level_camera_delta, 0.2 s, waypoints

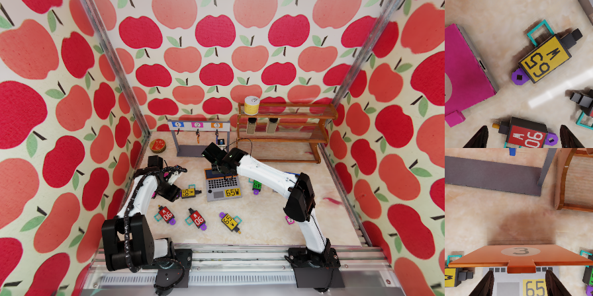R -2 715 491, -7 81 58, 99 0 11, 52. L -241 787 383, 11 97 20, 87 0 -49, 69. Camera 889, 0 77 64, 100 0 0

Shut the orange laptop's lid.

R501512506499499500499 L500500499500500499501
